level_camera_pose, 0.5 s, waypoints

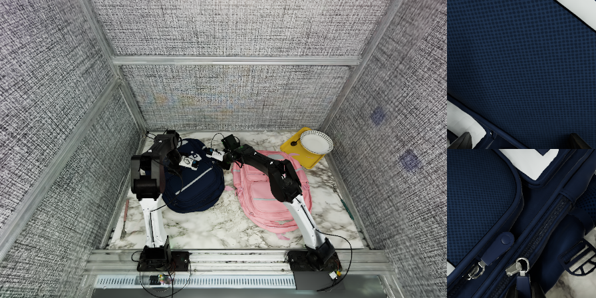R -29 854 602, -54 79 27, 25 -16 95, 11. L -217 842 551, 19 98 3, -23 7 -97, 76. Camera 886, 0 77 64, 100 0 0
R493714401446579527525484595011 L446711388519598503477507403076

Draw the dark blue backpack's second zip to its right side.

R484708413437565543539479590000 L448717385523597496475502403076
